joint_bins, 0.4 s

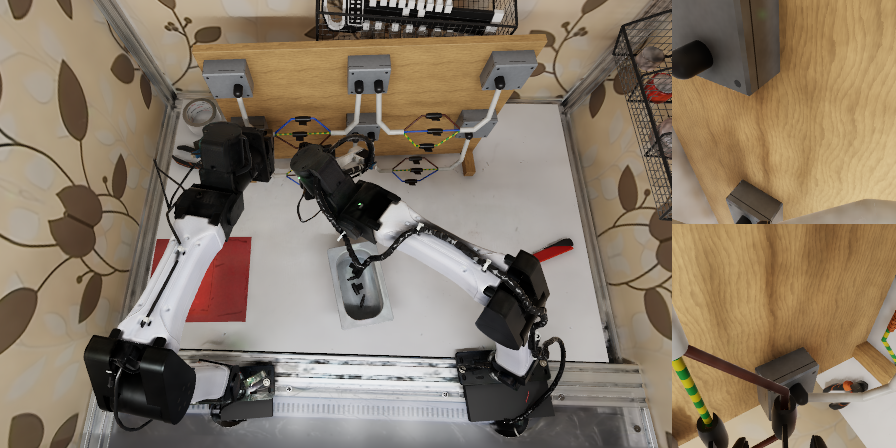R joints 49 119 105 -18 25 115, 438 99 235, 82 30 -49, -52 1 -86, 27. L joints -14 91 74 -14 5 -97, 472 172 255, 81 -29 -50, 52 -2 85, 10. Camera 66 55 886, 32 -1 -95, -6 -100 -1

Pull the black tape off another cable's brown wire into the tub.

128 128 128 128 128 128 0 128 128 128 128 128 128 0
